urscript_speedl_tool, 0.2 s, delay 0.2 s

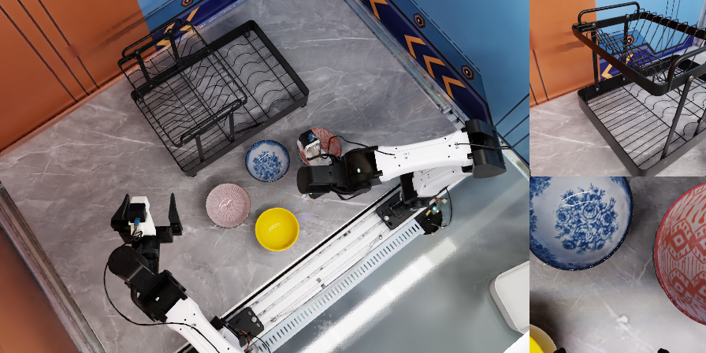R 107 1287 380, -35 88 31, 85 16 50, 44. L -254 1149 285, -3 20 98, 100 0 3, 93. Camera 1426, 0 96 28, 100 0 0

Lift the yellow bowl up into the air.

speedl(in_tool([-0.058, -0.046, -0.002, 0.03, -0.15, 0.02]), a=5) # right
rq_move(136) # right
speedl(in_tool([0.002, 0.003, -0.001, 0.00, 0.00, 0.00]), a=5) # left
rq_move(0) # left
